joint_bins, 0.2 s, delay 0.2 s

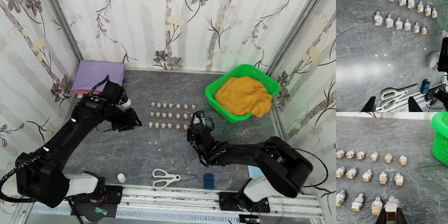R joints 47 86 28 25 32 21, 318 -99 84, 87 14 -47, 15 -99 -3, 13. L joints -16 72 63 -60 26 -33, 243 161 175, 18 -48 -86, 13 -85 51, 33. Camera -155 18 877, 56 1 -83, 5 -100 2

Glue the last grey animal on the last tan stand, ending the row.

126 142 128 139 129 129 21 127 120 121 129 116 140 86
